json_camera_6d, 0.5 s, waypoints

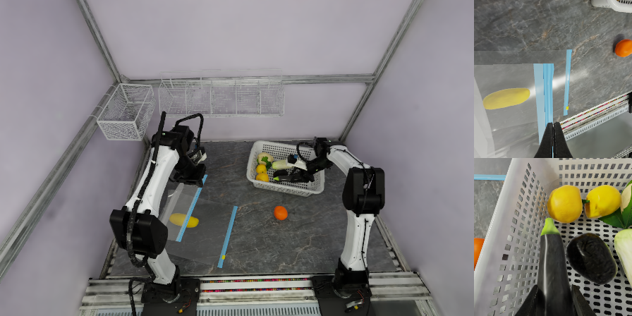R 259 92 962, -67 49 57, 10 -69 71, 34. L -138 97 763, 28 59 75, 93 1 -36, 3. Camera 886, 0 -64 -77
{"right": {"position": [0.259, 0.092, 0.962], "rotation": [-0.740, -0.531, -0.414, 0.099, -0.693, 0.714], "gripper": 0.034}, "left": {"position": [-0.138, 0.097, 0.763], "rotation": [0.216, -0.805, 0.553, 0.935, 0.007, -0.355], "gripper": 0.003}}

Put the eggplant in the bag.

{"right": {"position": [0.254, 0.063, 0.916], "rotation": [-0.752, -0.581, -0.312, 0.217, -0.665, 0.715], "gripper": 0.030}, "left": {"position": [-0.138, 0.097, 0.763], "rotation": [0.217, -0.805, 0.552, 0.934, 0.008, -0.356], "gripper": 0.000}}
